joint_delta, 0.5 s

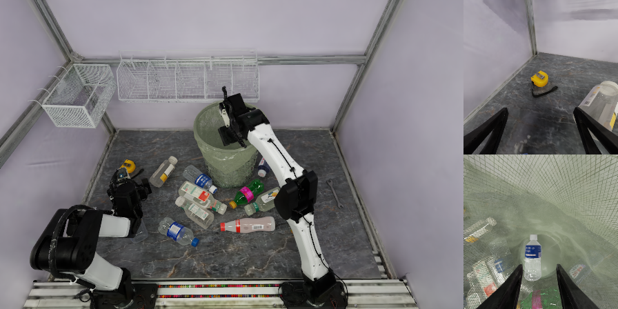R joints 28 132 141 -63 1 1, 505 -34 218, 53 26 -81, 44 -90 0, 52. L joints -3 91 20 51 -28 -4, 375 359 96, 86 41 -31, 41 -91 -7, 93. Camera -121 -40 885, 62 0 -78, -1 -100 0

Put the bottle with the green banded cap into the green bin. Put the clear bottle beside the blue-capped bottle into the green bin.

R498290392463492501518
